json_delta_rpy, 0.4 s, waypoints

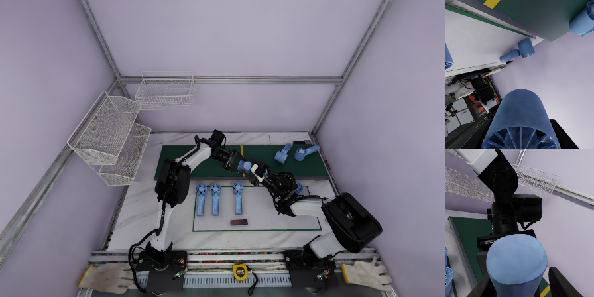R 333 -54 218, 65 75 8, 65 -61 44, 55. L 368 -45 157, -27 -89 -37, 78 -43 46, 53. Camera -118 64 894, 63 -1 -78, -1 -100 1

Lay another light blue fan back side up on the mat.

{"right": {"position": {"x": -15.0, "y": -19.1, "z": -8.0}, "rotation": {"roll": -0.5, "pitch": 1.8, "yaw": -0.6}, "grip": 0.61}, "left": {"position": {"x": 16.0, "y": 15.4, "z": 4.1}, "rotation": {"roll": 0.4, "pitch": -2.4, "yaw": -0.1}, "grip": 0.42}}
